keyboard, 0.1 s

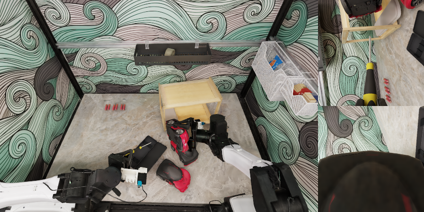R 61 661 415, -93 20 29, 8 92 -38, 90. L -136 620 298, 41 36 84, -13 93 -33, 15. Camera 859, -3 75 66, 100 4 0

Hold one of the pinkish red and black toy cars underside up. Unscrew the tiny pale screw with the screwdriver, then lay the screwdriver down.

R> a9 f3 w4 k1 q2 j1 x19 L> d5 w2 i1 j1 x15
